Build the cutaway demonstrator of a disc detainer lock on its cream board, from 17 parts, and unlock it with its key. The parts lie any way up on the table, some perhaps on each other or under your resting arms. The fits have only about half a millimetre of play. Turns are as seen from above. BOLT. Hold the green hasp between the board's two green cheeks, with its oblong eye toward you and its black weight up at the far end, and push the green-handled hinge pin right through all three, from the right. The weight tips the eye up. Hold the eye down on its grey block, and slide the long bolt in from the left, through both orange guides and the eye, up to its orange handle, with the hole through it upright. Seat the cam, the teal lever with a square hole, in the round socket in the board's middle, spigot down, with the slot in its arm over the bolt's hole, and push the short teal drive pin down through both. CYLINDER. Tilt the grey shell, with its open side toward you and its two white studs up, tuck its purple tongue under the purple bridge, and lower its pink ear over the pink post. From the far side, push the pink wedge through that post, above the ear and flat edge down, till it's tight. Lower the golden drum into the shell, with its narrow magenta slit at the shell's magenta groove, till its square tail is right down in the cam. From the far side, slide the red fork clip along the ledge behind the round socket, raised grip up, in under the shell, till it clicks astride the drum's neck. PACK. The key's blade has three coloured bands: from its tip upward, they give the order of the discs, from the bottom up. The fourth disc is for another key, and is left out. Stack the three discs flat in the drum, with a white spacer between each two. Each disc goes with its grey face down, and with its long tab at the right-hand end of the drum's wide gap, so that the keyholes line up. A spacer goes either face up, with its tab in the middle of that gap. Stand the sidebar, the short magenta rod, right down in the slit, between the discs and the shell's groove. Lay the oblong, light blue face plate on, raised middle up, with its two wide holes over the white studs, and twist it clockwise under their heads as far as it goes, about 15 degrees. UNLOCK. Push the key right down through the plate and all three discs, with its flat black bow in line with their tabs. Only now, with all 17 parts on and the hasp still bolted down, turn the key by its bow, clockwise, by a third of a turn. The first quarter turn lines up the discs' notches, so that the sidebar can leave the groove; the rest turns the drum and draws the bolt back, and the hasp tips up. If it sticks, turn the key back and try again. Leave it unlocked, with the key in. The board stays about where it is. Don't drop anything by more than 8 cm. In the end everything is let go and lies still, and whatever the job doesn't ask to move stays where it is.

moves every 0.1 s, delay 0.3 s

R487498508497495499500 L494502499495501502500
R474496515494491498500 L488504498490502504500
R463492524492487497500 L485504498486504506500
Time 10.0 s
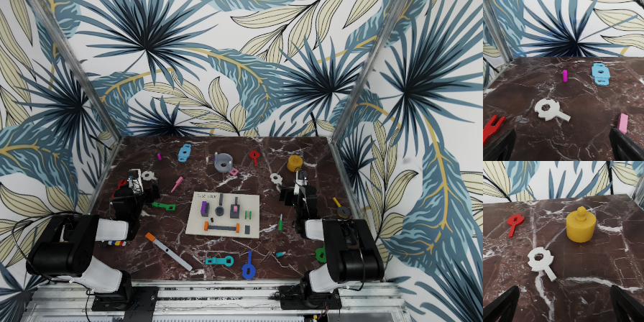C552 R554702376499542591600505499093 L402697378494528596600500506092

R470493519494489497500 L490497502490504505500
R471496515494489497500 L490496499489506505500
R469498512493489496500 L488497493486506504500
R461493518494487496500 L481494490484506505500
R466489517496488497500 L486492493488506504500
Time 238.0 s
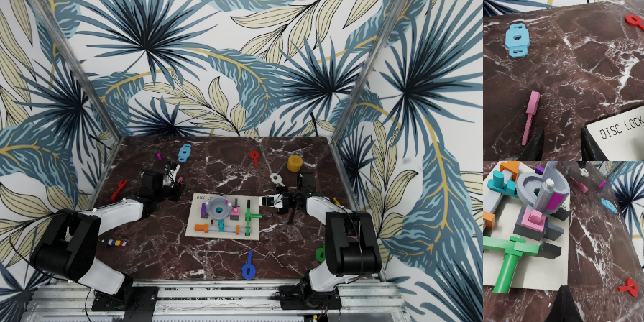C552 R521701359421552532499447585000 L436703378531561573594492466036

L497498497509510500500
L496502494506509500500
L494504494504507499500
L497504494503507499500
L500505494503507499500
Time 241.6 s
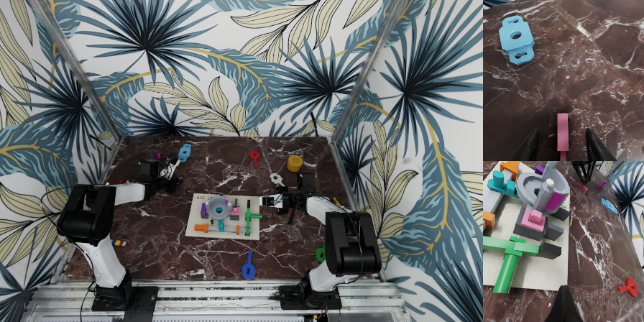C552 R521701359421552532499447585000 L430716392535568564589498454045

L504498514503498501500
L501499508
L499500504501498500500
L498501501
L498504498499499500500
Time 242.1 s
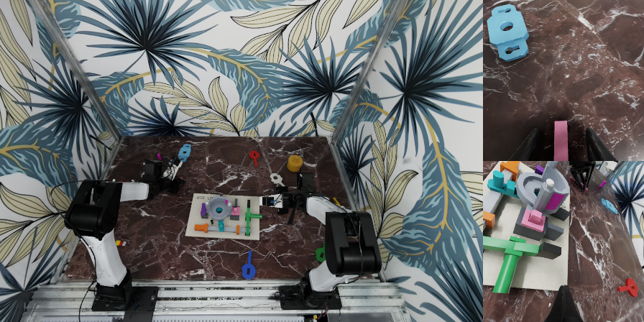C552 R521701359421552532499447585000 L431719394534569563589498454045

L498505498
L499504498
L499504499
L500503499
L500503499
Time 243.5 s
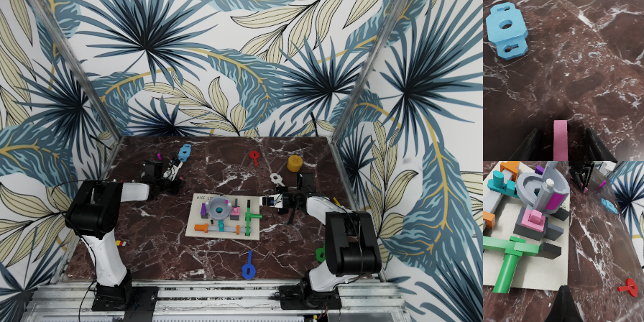C552 R521701359421552532499447585000 L431720394534569563589498454045

R522482512491513499500 L502496504501500500476
R526475513491516498500 L500497503501499501490
R528474509489517499500 L500497503501499501490
R528477507489517499500 L500497503501499501490
R530474506490518500500 L500497503
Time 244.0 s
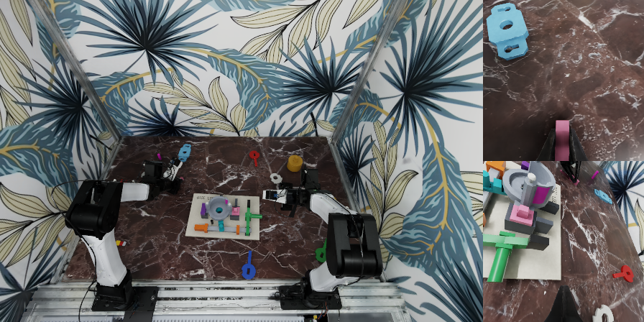C552 R525698362424554536507452587000 L431720394534569564589498455011

R531473503489519500500 L500497503
R529475502489518500500 L501497503
R533468500489521500500 L500480499499500501490
R536465496488523501500 L500463495497500501490
R539462491487525502500 L511447497495498500490
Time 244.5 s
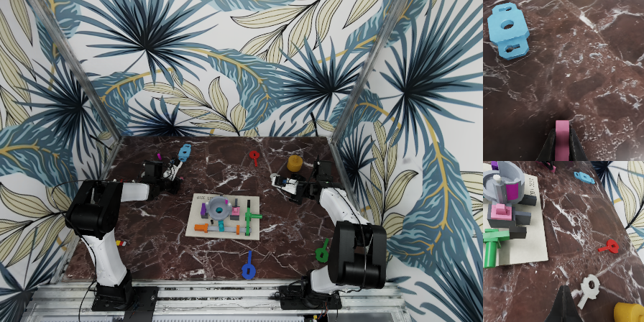C552 R536688366433559545525461589000 L431720394534569564589498455011

R539461487487526502500 L524434500494496500490
R533467483487524503500 L536446501493495500490
R528472481488522503500 L538466495490494501490
R523477481489519503500 L530486489488493502490
R521478481490518503500 L528494489489492502490
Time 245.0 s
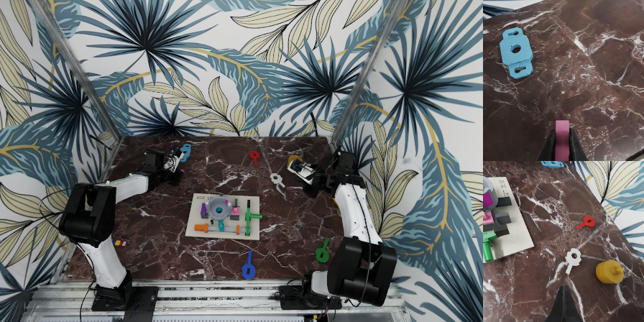C552 R550674366446563556550471582000 L436705396532571563590498456011

R520477481491518502500 L529497492491492502490
R520476480492518502500 L533499493492492502490
R514481484494513501500 L522501494493494502490
R513482482495514502500 L522501494494494502490
R513482480495515502500 L524502493495494503490
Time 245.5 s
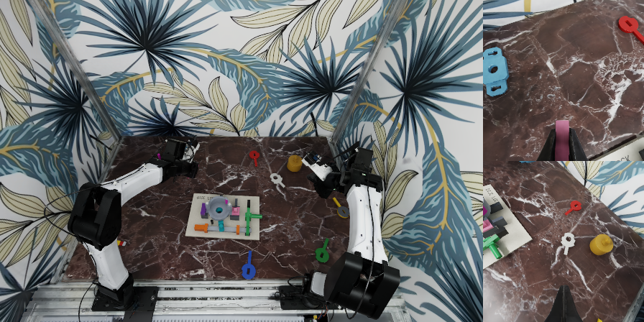C552 R559664360457568559568481571000 L454696396530575559592495460011

R516478478495517502500 L532502492495494503490
R513480483497513500500 L526502492496496502490
R512482483497513501500 L524502490497495502490
R511486480496515501500 L523502490497494503490
R514484477496517501500 L530502490498493503490
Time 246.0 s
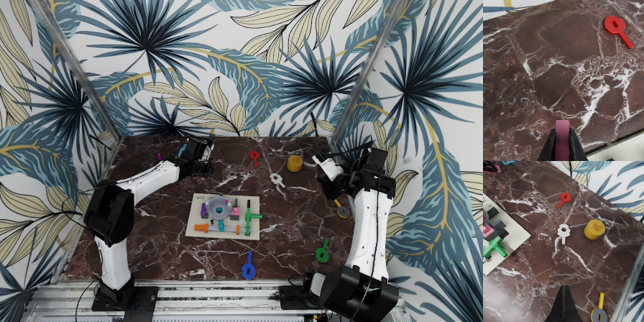C552 R564657354466571562580487559000 L468697394527578556593494463011

R510485482498513500500 L524501491498495503490
R510493482497514501500 L523502487498495503490
R510502480495515502500 L521501487498494503490
R513507476494517503500 L527500486499494503490
R510508481495514503500 L521501487499495503490
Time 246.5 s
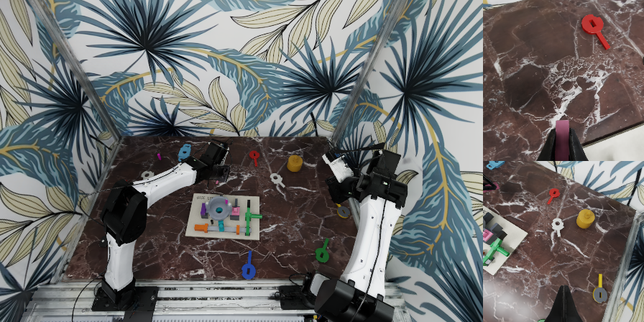C552 R567653348474572564588490547000 L482697389524580555594495466011

R510513483496514502500 L521502484500495503490
R511517484497514502500 L519502484500494504490
R515520483498517501500 L525501482501494504490
R514511489500513499500 L519500486500496503490
R511515490500512499500 L518501483501496503490
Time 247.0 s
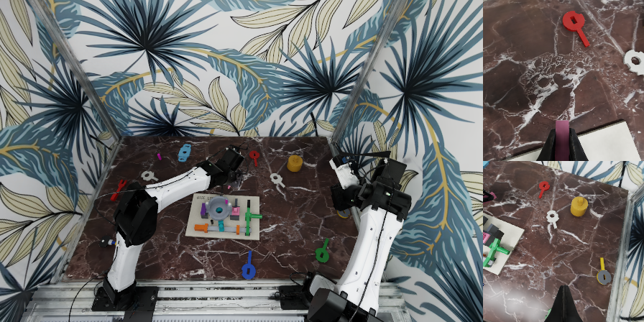C552 R570655341482575564595496532000 L494698384522580556595496469011

R510522489500512500500 L517501482501495503490
R509532484499514502500 L522500479502494504490
R509521489500511500500 L517500483501495503490
R508508497501507499500 L517501480502496503490
R508499503502504497500 L514501480502495503490
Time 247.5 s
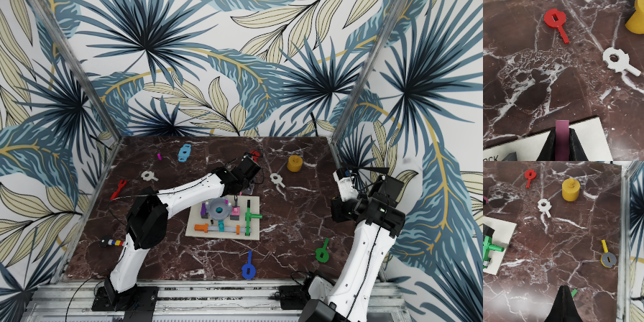C552 R572664334489577563598500518000 L506697376520579558596497471011

R507498503502503497500 L519500477504494503490
R506499502502503498500 L515500482503496503490
R505500501501502498500 L515502479503496503490
R504500501 L513504479503495502490
R503500500 L517505476505495502490
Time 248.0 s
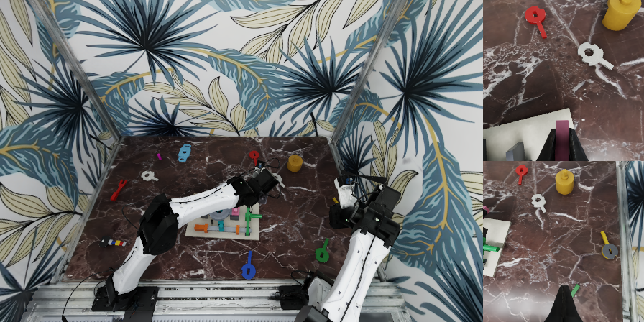C552 R573667332492577564599501511000 L518697367519577561596498472011

R502500500 L512504480504496502490
L513507479504497502490
L513509480505496501490
L517512479506495500490
L513510483505496500490
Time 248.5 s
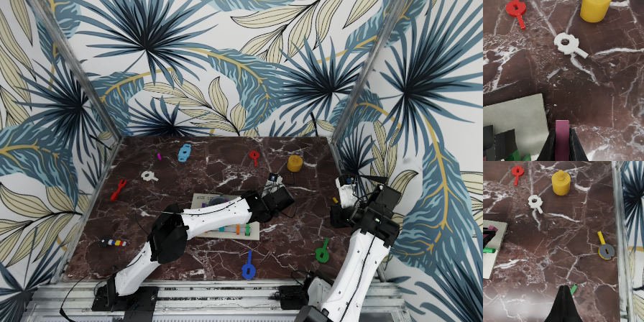C552 R574667333494576564600499510000 L528699356520575563596497473011

L511515482504497500490
L506516485504497501490
L505519486504497501490
L504522484504498503490
L501521487503499503490
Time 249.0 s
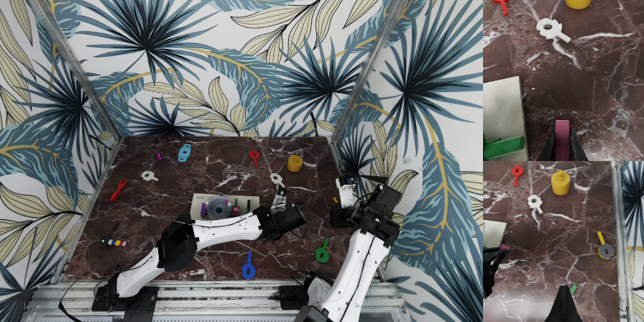C552 R574667333494577564600499510000 L535705346520573566596497474011

L497520493503498504490
L495518498503498503490
L495517500503497503490
L495516500502498503490
L495515499502498503490
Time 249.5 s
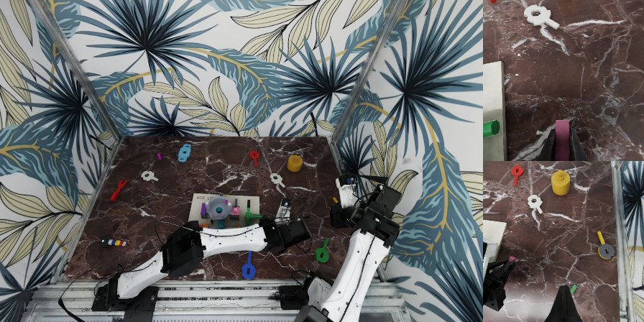C552 R574667333494577564600499510000 L539710340521571567596496473011

L495515498502499504490
L495515498502499504490
L494516498502499504490
L493513499502499504490
L492510500502499504490
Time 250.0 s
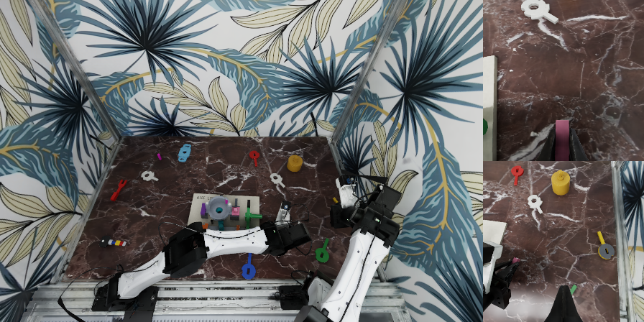C552 R574667333494577564600499510000 L540714340522570568596496474011

L493507501502498504490
L492506501502498504490
L492507501502498505490
L493505501502499505490
L493505501502499504490
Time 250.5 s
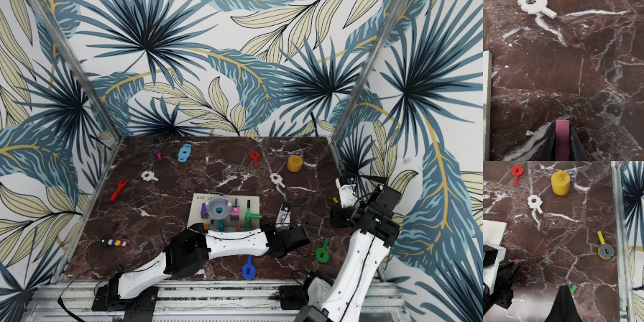C552 R574667333494577564600499510000 L540716339522570568596495474011

L495503500501500503490
L496501500
L497501500
L497501499
hold
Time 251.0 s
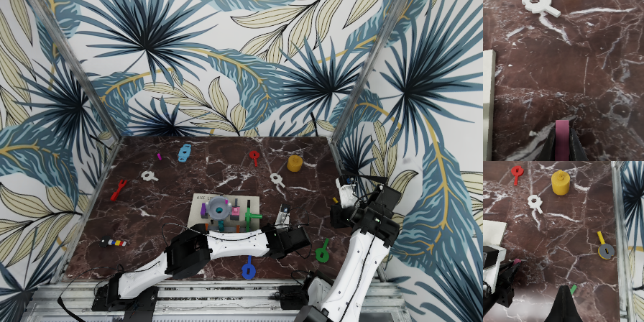C552 R574667333494577564600499510000 L539717339519570569597498475011

hold
L501497500
L501496500
L501496500
L501496500
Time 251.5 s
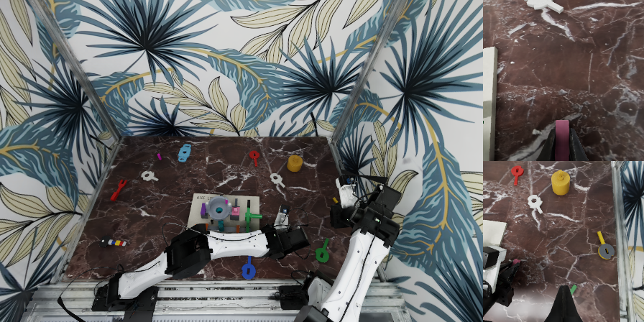C552 R574667333494577564600499510000 L538719339518570569597500475011

L501496500
L501496500
L502496500
L502496500
L502496500
L502496500
L502496500
L502496501
L502499501
L502502502499500499490
L501505502
L502508503498499499490
L502509503
L501508503
L501509503
L501509503
L501509503
L501509503
L501508502
L501508501
L500509501
L500508501
L499505501
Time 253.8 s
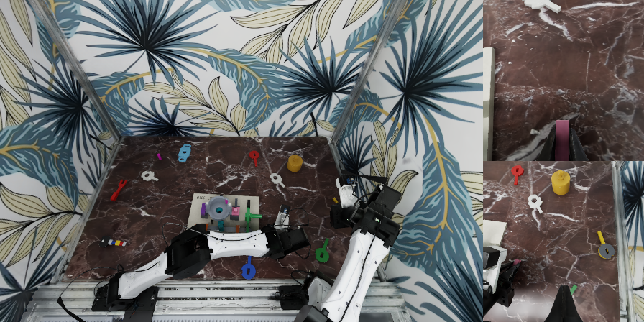C552 R574667333494577564600499510000 L539718339519570568597499474011

hold
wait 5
R501502501 L498501499500500502518
R502504502499500501500 L496502499499500503518
R502503502 L497502499499500503514
R501501502 L497502499
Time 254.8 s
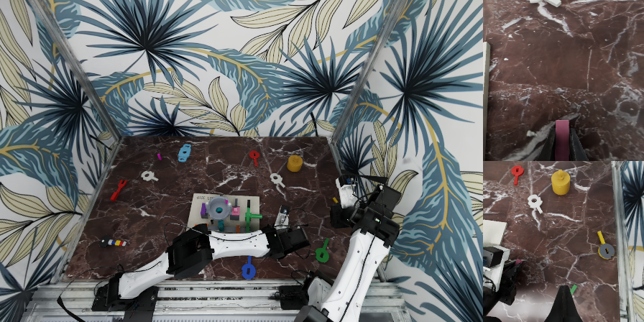C552 R574667333494577564600499510000 L539721339518571568597499475012

L498502499
L497502499
L494490490500501503500
L490479481500501504500
L487470476501501504500
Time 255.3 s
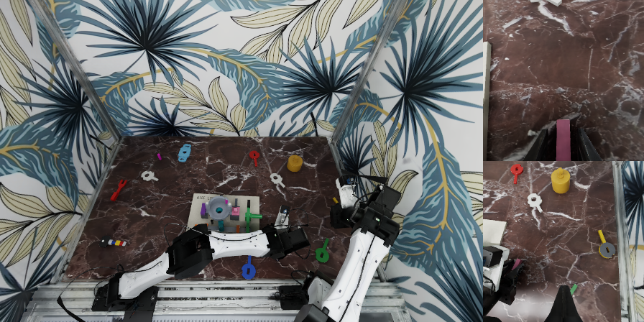C552 R575668333494577563600500509000 L538721339518571568597500475028

L481460487500501504500
L479452502499501502500
L477448516498500501500
R497506505496502504514 L473456525497500502500
R492512509492504507507 L467467530496500504500
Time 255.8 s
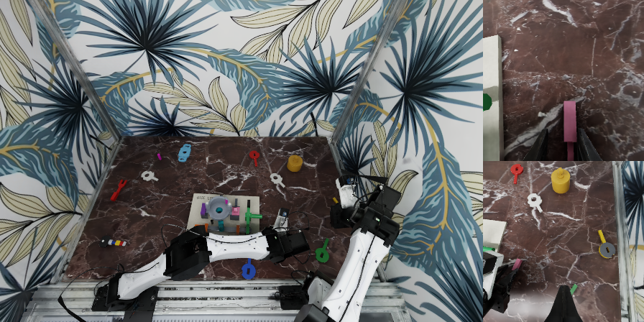C552 R575668333494577563600500509000 L535718335515573566597504474028

R490518512489506510500 L466474530496501505500
R495513508491507507500 L475481516497503505500
R497513506491508505505 L476480513497503504500
R494513506491508504505 L474478515496503503500
R490517508489507505500 L469474519496503503500
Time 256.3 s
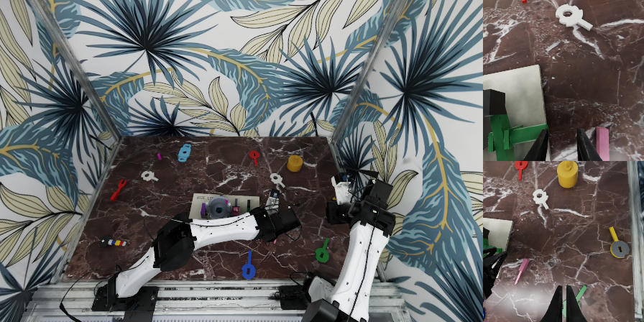C552 R571672336487581557599509509005 L525707347510576564598505479028

R494514506490507504500 L475475516497502501500
R494516505489508503506 L472474517498502501500
R492517505489508502506 L470476515497502501500
R487520507487508502500 L466476516496503502500
R493515504490507501500 L476477511497503501500
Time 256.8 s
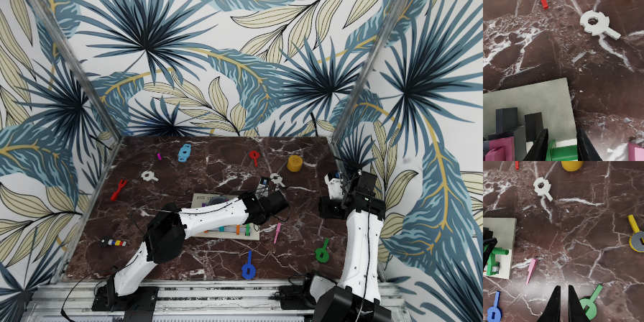C552 R567678339483586548598518502010 L516703356507579561598507480028

R493516503489508500506 L472477512497502501500
R490518503488509499506 L469478511497503501500
R484522504486508499500 L463477512496503501500
R491517503489508498500 L472477508498503500500
R492517502489509497506 L471476509498503500500
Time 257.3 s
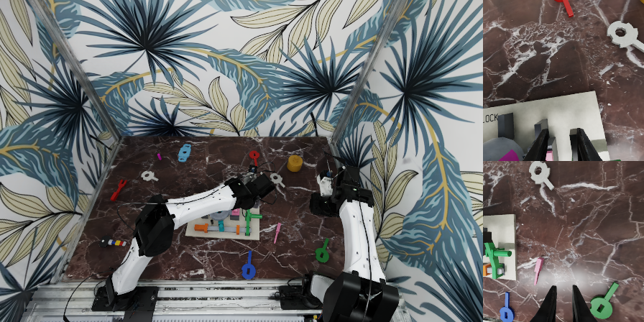C552 R562684341481591536597522495018 L505700364504582557598508481028

R489518502489509495506 L469478507497503500500
R482523502487508495500 L463479507496503501500
R489517501490508495500 L471480504498503500500
R490516499491509493507 L468479505498503500500
R488518498490509491507 L467479503498504500500
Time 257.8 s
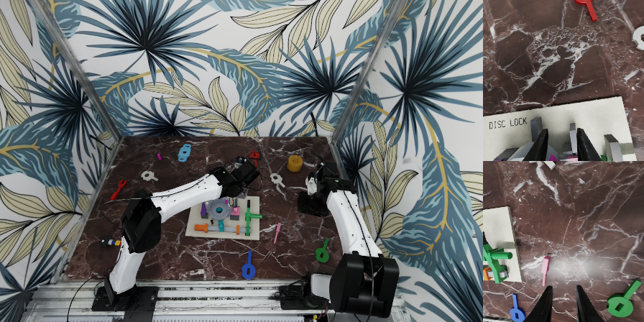C552 R553692343482596522597521487025 L493696370503584554598508482028

R482523497488509490500 L462478504497504500500
R490518498491508492500 L471480501498503499500
R491515497493507491507 L469480501498503499500
R487514496494505490507 L468481498498504499500
R479519492492502488500 L462481498497504499500
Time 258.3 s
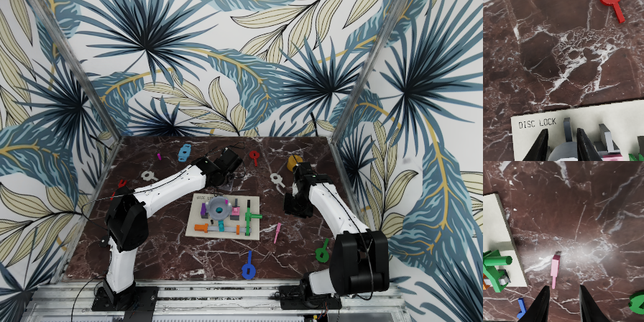C552 R544700342487599509597514480031 L479691375502586550598508483028

R487514494494502490500 L471481498498503499500
R499505498498504492500 L469480497499503499500
R507498502500504494500 L468482494498504499500
R508497502500503494500 L461481492498504498500
R508497501500502495500 L471482494499504498500
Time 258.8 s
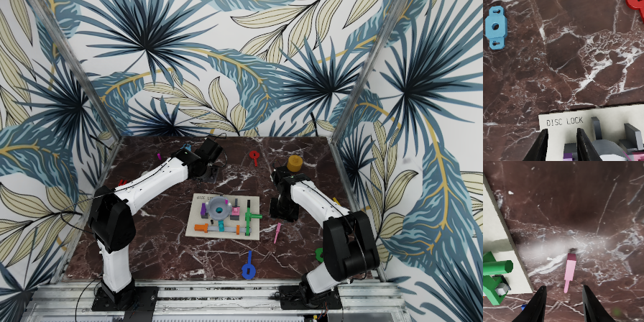C552 R536707340494600500597506478037 L465687379501588548599507485028

R508497501500502495500 L470482492499504498500
R507497501500501496500 L469484490499504498500
R504497500500501497500 L463484487498505498500
R502499499 L471484490499504498500
R501500498 L472483489500504498500
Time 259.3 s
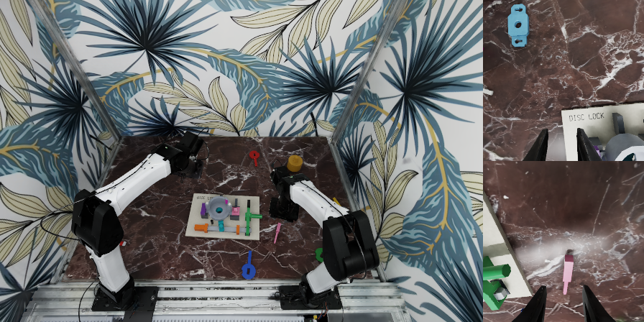C552 R537707340497600501597503476037 L452684379502589545599505485028

L471485486500505498500
L465486482499505497500
L473486486500504498500
L475485484501504497500
L475487481501505497500
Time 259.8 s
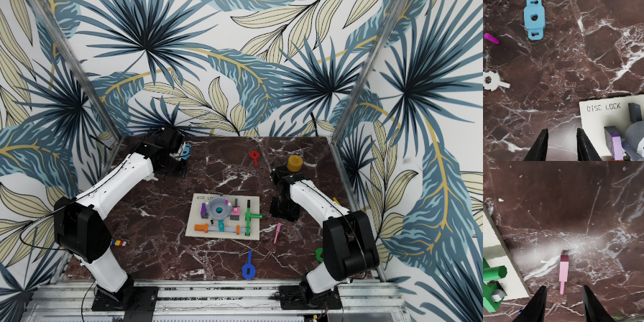C552 R538707340500600501597501475037 L438681378504590543599503485028

L468487477500505497500
L462484475502504497500
L465484473502505497500
L469486471502506496500
L472487470503506496500
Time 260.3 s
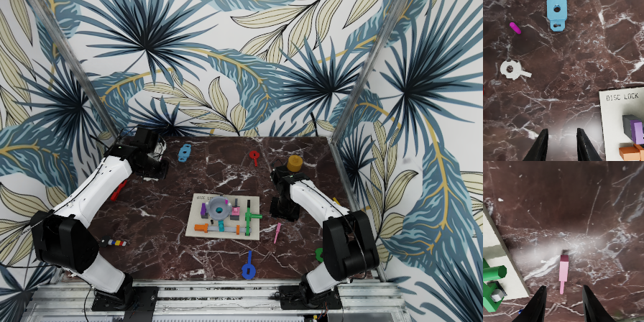C552 R538707340500600501597500475037 L423677373505590543599501488028

L473489467503506496500
L476490465504507496500
L478489464505507496500
L480490463506507497500
L483491463506507497500
